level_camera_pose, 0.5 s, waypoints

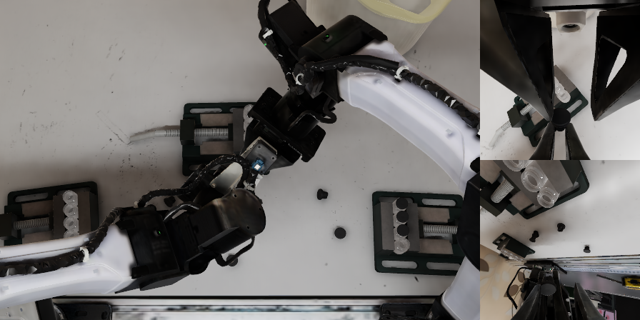R 20 739 263, -48 83 -29, 78 26 -57, 32. L -10 755 249, 31 58 75, 77 31 -55, 10. Camera 878, -1 94 33, 100 1 0
R505685316452583471578526443032 L498689312531558575577531445010

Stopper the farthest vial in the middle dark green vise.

R503684317449581472578529444033 L498688312532558575578530444000
